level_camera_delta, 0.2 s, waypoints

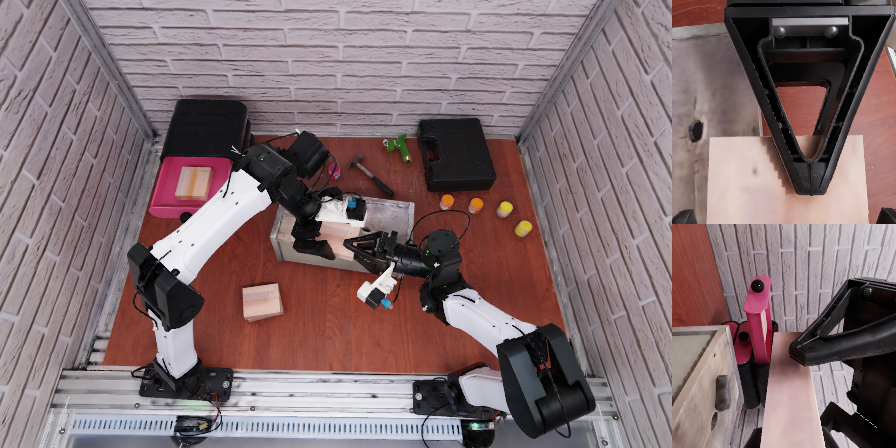R 37 738 352, -96 2 26, -1 -100 3, 20. L 5 725 370, 54 82 -16, -26 -2 -97, 87. Camera 961, 1 88 48, 100 -1 0

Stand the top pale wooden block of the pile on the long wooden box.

R500498499501500501485 L491496500500499501501
